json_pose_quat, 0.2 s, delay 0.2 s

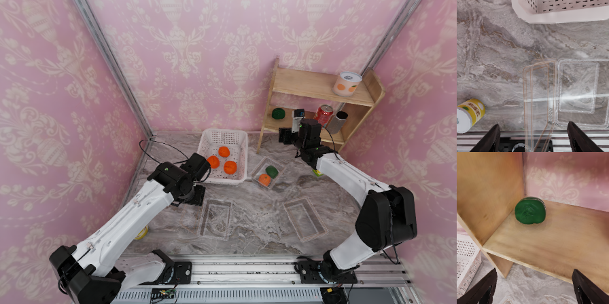R 518 -216 262, 93 4 -36, 5 -100 1, 81. L 219 214 202, 27 11 -96, -12 -98 -15, 71. Camera -53 66 798, 63 0 -77, 0 -100 0
{"right": {"position": [0.518, -0.216, 0.262], "rotation": [0.010, -0.826, -0.025, -0.564], "gripper": 0.081}, "left": {"position": [0.219, 0.214, 0.202], "rotation": [0.067, -0.987, 0.071, -0.130], "gripper": 0.071}}

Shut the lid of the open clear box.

{"right": {"rotation": [0.010, -0.825, -0.024, -0.564], "gripper": 0.082}, "left": {"position": [0.228, 0.222, 0.163], "rotation": [0.058, -0.987, 0.072, -0.128], "gripper": 0.060}}
